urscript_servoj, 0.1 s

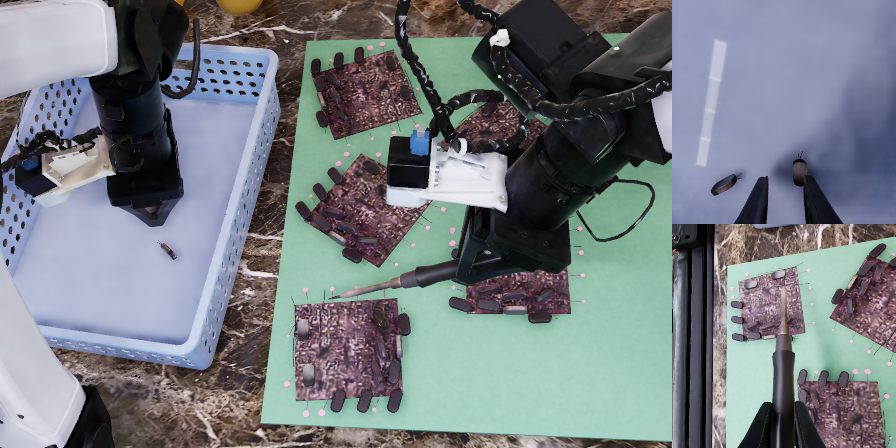R joints 43 94 63 -45 -28 -37, 189 -16 109, -17 50 -85, 98 -4 -22, 15. L joints -6 106 63 -53 -10 -111, 289 306 28, -9 17 -98, 96 28 -4, 26. Camera -121 -3 736, 48 14 -87, 7 -99 -12
servoj([0.7486, 1.6341, 1.1056, -0.7778, -0.4858, -0.6534]) # right
rq_move(216) # right
servoj([-0.1016, 1.8480, 1.0961, -0.9239, -0.1686, -1.9391]) # left
rq_move(185) # left

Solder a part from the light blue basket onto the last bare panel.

rq_move(255) # right
servoj([-0.1010, 1.8435, 1.1321, -0.9363, -0.1846, -1.9777]) # left
rq_move(183) # left
